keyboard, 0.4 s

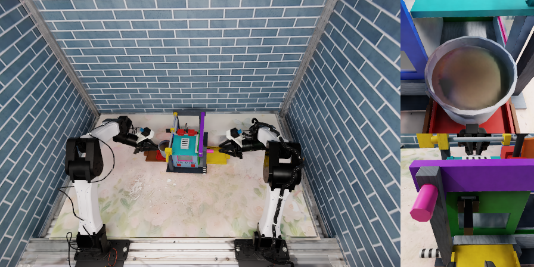R 87 734 503, -96 26 5, 5 0 100, 24. L -234 783 543, 87 48 -6, -6 0 -100, 9. Camera 875, -1 78 63, 100 2 0

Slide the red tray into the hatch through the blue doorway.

R> x1 L> d29 s1 l5 x4
